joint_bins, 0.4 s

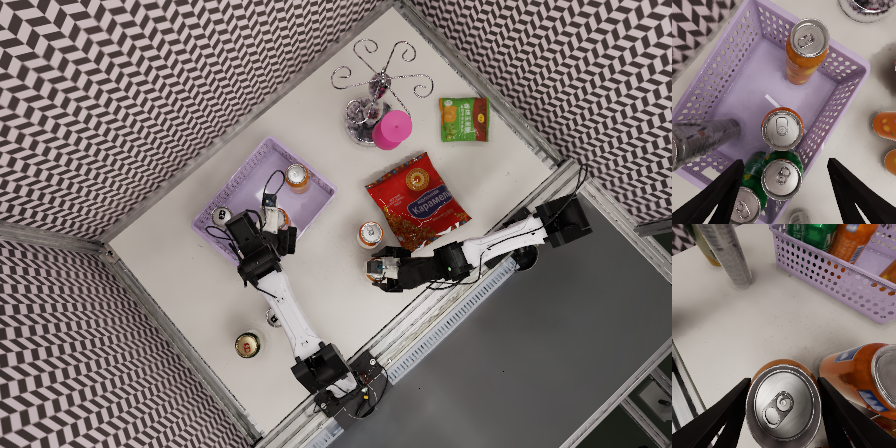R joints 69 85 46 -7 15 14, 181 45 96, 48 53 -70, 75 -66 0, 66. L joints -10 109 100 -58 17 34, 433 179 161, 31 -34 -89, -74 -67 0, 84. Camera 210 164 1382, 10 -9 -99, -66 -75 0

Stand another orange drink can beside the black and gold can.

127 128 128 128 127 128 241 121 148 134 143 126 122 240
